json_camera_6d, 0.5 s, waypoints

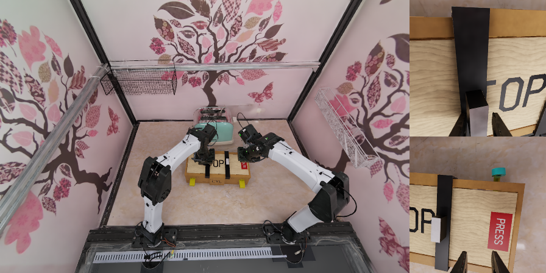R 190 109 828, -15 35 93, 99 5 14, 25. L 18 141 869, 23 60 77, 97 -12 -19, 25. Camera 888, -1 -64 -77
{"right": {"position": [0.190, 0.109, 0.828], "rotation": [0.001, -0.936, 0.353, 0.989, 0.053, 0.137], "gripper": 0.025}, "left": {"position": [0.018, 0.141, 0.869], "rotation": [0.022, -0.792, 0.611, 0.973, -0.122, -0.193], "gripper": 0.025}}

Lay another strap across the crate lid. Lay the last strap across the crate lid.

{"right": {"position": [0.222, 0.098, 0.826], "rotation": [0.037, -0.954, 0.296, 0.998, 0.051, 0.039], "gripper": 0.024}, "left": {"position": [0.017, 0.131, 0.878], "rotation": [0.018, -0.837, 0.547, 0.990, -0.061, -0.125], "gripper": 0.024}}
